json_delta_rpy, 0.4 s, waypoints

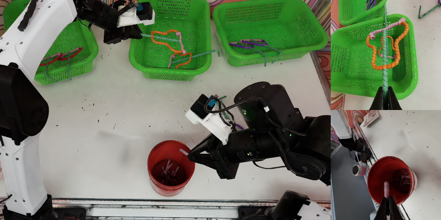R 121 -63 209, 3 72 -69, 76 -47 -45, 5. L 473 72 199, 22 -65 -72, -94 4 -33, 7. Camera -16 15 690, 45 -3 -89, -1 -100 3

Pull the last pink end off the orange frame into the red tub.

{"right": {"position": {"x": -10.8, "y": 31.0, "z": 0.4}, "rotation": {"roll": -1.1, "pitch": -3.8, "yaw": 1.8}, "grip": 0.01}, "left": {"position": {"x": 27.5, "y": -5.1, "z": -43.3}, "rotation": {"roll": 11.7, "pitch": 2.0, "yaw": 6.2}, "grip": 0.05}}
